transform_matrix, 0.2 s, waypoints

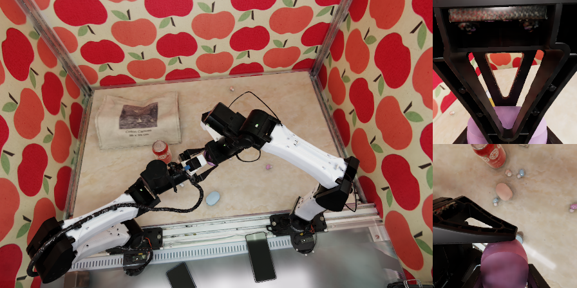R 182 -12 267, 16 42 -89, 49 -82 -30, 40. L 185 2 241, 43 -90 -6, -86 -38 -34, 59. Camera -164 3 977, 48 -3 -88, -10 -99 -2
right matrix: 0.859 0.487 0.159 0.182 0.388 -0.821 0.419 -0.012 0.335 -0.298 -0.894 0.267; gripper: 0.040
left matrix: -0.285 -0.859 0.426 0.185 -0.200 -0.381 -0.903 0.002 0.937 -0.342 -0.063 0.241; gripper: 0.059

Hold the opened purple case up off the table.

right matrix: 0.863 0.502 0.058 0.174 0.384 -0.727 0.569 -0.015 0.328 -0.469 -0.820 0.285; gripper: 0.033
left matrix: -0.327 -0.867 0.375 0.178 -0.090 -0.367 -0.926 0.001 0.941 -0.336 0.042 0.256; gripper: 0.045
